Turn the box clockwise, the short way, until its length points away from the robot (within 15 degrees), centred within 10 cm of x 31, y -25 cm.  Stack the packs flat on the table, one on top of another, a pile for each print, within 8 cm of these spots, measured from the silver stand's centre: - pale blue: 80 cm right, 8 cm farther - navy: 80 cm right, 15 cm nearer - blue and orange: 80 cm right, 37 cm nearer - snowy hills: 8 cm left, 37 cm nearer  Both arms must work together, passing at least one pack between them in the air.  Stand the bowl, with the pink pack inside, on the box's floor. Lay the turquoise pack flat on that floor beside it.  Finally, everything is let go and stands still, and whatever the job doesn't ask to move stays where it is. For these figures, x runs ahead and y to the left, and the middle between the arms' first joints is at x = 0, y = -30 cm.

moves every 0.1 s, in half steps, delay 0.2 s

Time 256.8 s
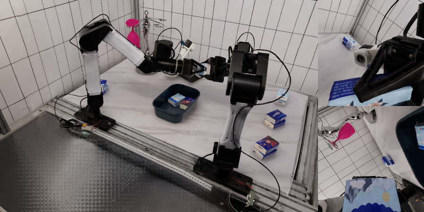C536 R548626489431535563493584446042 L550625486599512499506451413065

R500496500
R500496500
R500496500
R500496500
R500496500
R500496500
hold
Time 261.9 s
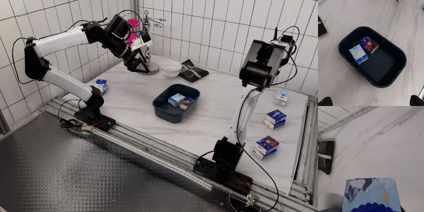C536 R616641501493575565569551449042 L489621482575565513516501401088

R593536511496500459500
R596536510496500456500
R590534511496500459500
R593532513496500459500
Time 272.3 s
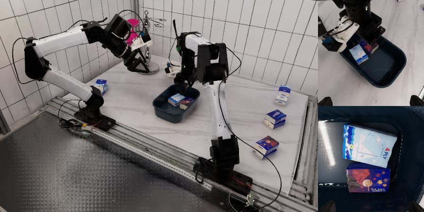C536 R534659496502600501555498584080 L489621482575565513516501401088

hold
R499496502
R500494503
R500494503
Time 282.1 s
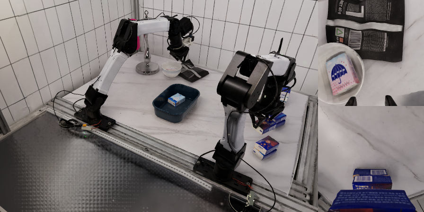C536 R600652425502600501586497550063 L532649555523591535571509430032

R511542483 L464542500490492523500
R502548491 L464534495491494518500
R502544494 L470528497493494515500
R504540495 L473526499495494514500
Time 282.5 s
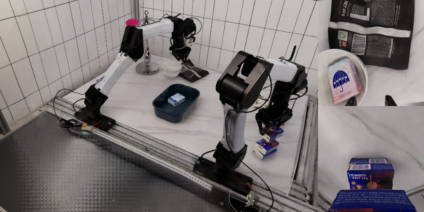C536 R604655420502600501587497549063 L533651558518592535573511433032

R502538494 L474526501496494512500
R502538494 L479524501497496510500
R500540493496502505500 L486522502497498508500
R499538492496502505500 L490520500497498508500
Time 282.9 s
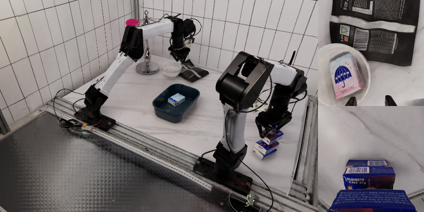C536 R604658420503600502586496550063 L531652558515593534574512434032

R498532493496502505500 L495516496
R496526495496502505500 L500508497
R496524495496502505500 L503494500
R495524494495502506500 L504490501
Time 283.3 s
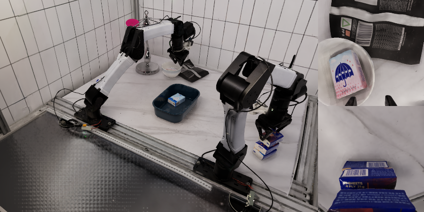C536 R605660419504600502586496550063 L529656558510594532574514434032

R492524494495502506500 L504490501
R492520494496500505500 L504490501
R496510495 L504490501
L504490501
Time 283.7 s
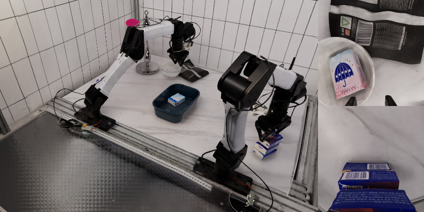C536 R605662419502600501587498550063 L529656558510594532574514434032

L504490501
L503492500
hold
hold
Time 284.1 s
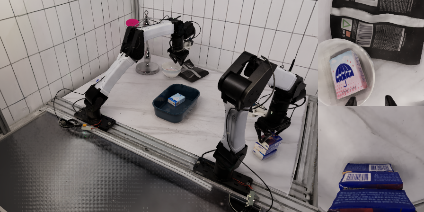C536 R604663419501600501587498550063 L529655558511594533574514434032

hold
R500500500499500502527 L503504500501500498500
R500500500500500500527 L506508499502498497500
R500480500500500500517 L508512499504496495500
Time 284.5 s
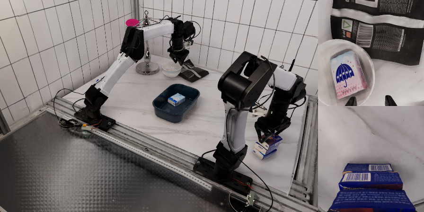C536 R604663419502600501587498550067 L529655558511594533574514435032

R500460500 L513506500505494494500
R498430499 L515496504509496492500
R498406499 L517492508509498492500
R494418495 L511492506506500495500
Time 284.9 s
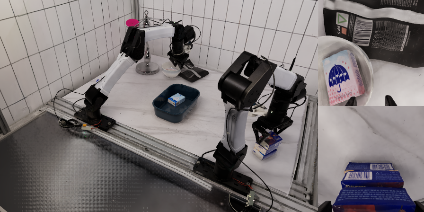C536 R604661419501600500587499550088 L529660558510594532576514436032

R480418487 L510494510505500494500
R469424481 L507502510504500495500
R469420481 L507508510
R475438483 L505510506
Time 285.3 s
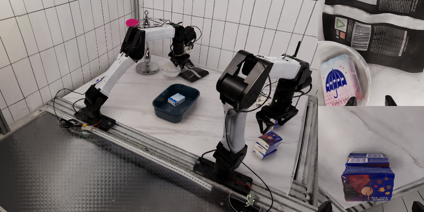C536 R605650419502600502587497550088 L531661559511593534576514437032

R475448483 L505518506
R475456483 L502524507
R480452487 L502530507
R481454488 L501534506
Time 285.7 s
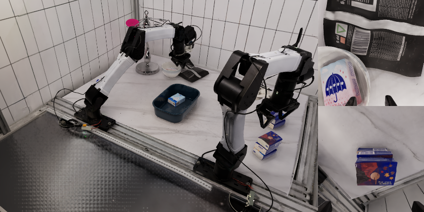C536 R602642417501600501587498550088 L532660560513593536576514437032

R483460489 L501536506
R484466491 L498536506
R489474494 L500538507
R494480495 L498544509
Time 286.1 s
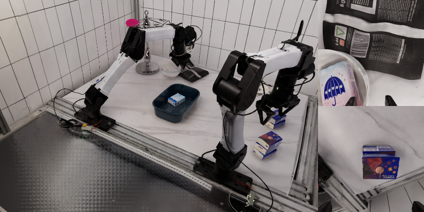C536 R601637416501600501587499550088 L533661560514592536577513437032

R495482496 L498550509
R495484496 L498548509
R497484498 L497542508
R497484498 L496536505
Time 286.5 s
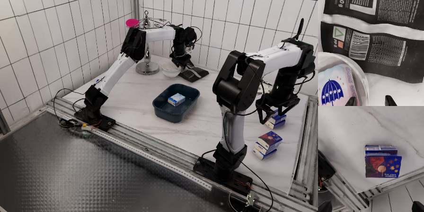C536 R600636416500600500587500550088 L533663561514592537577513437032

R498486499 L495534504
R498490499 L496532502
L494532501
L494532501
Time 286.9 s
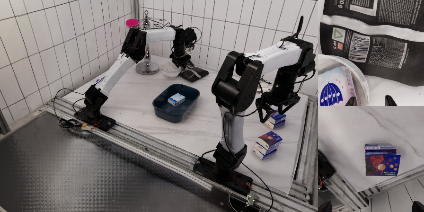C536 R600634416501600501587498550088 L533664562514592537577513437032

L494530501
L497520500
L500508500
hold
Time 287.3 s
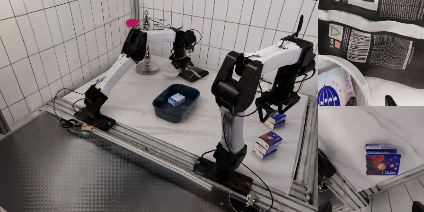C536 R599634415501600501587498550088 L532667562512593536577514437032

L504496498
L502496497
L501496498
L501496498
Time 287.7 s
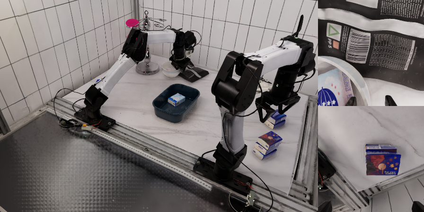C536 R599634415501600501587498550088 L532668562512593535576514437032

L501496498
L501496498
L501496498
L501496498
L500496500
L500496500501500498468
L500496500501500498468
L501496498501500498487
L501494498
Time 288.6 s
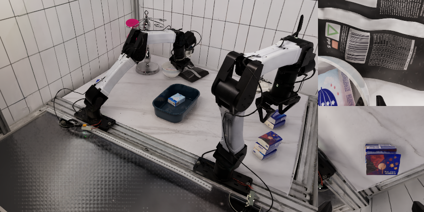C536 R599634415501600501587498550088 L532669562512593536576514437005

L501494498
L501494498
L501494498
L500496500
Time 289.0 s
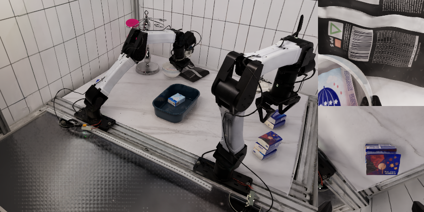C536 R599634415501600501587498550088 L532669562512593536576514437005

L500496500
L500496500
L502480497
L501464496
